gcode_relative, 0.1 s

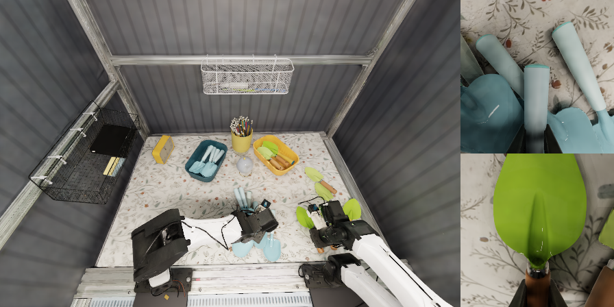R 129 -288 23, 18 3 -98, 18 -98 0, 23. L 176 -42 35, 34 -26 -90, -62 -79 0, 19. Camera -49 60 799, 63 -1 -78, -2 -100 -1

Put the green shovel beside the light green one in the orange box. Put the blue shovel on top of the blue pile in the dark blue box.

T1 G91 G1 X-1.5 Y-0.2 Z11.9 A0.0 B0.4 C0.0 S0.0
T2 G91 G1 X0.1 Y1.0 Z13.4 A0.2 B0.0 C0.0 S0.0
